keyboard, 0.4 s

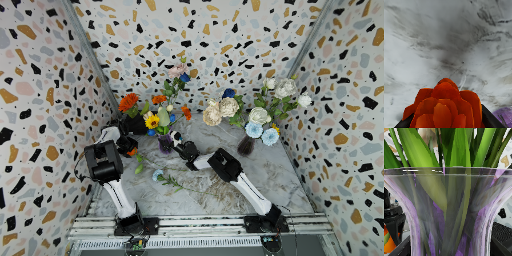R -152 733 559, -79 -33 52, 55 0 83, 75. L -345 823 501, 16 98 12, 46 -18 87, 57. Camera 881, 1 76 64, 100 -1 0

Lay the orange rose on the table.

R> x6 L> f12 s1 x5
